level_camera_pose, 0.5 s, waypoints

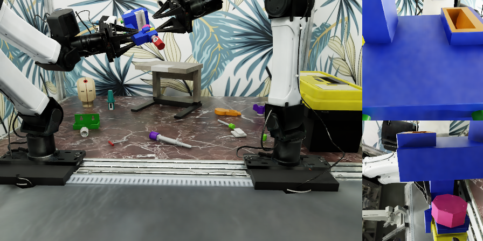R -63 5 865, -88 33 -34, 11 84 53, 40. L -131 42 857, 97 -17 16, -6 -84 -53, 26. Camera 354, 0 32 95, 100 0 0
R484501466412533466511584553040 L467510464597483516494416447026

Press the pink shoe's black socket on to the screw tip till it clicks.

R488501471412536469514582556040 L468510463598484512493416446000
